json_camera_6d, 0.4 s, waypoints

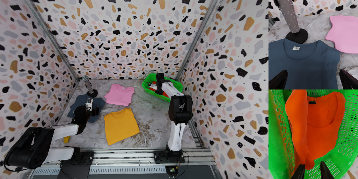R 248 12 897, 24 22 95, 44 -89 9, 25. L -355 142 803, -3 -40 91, 99 12 9, 93. Camera 798, 1 -64 -77
{"right": {"position": [0.248, 0.012, 0.897], "rotation": [-0.867, -0.394, 0.306, 0.440, -0.893, 0.094], "gripper": 0.025}, "left": {"position": [-0.355, 0.142, 0.803], "rotation": [0.146, -0.906, -0.396, 0.989, 0.121, 0.088], "gripper": 0.093}}

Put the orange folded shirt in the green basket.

{"right": {"position": [0.241, -0.006, 0.851], "rotation": [-0.876, -0.371, 0.309, 0.426, -0.895, 0.132], "gripper": 0.026}, "left": {"position": [-0.361, 0.137, 0.766], "rotation": [0.229, -0.902, -0.367, 0.974, 0.212, 0.086], "gripper": 0.078}}
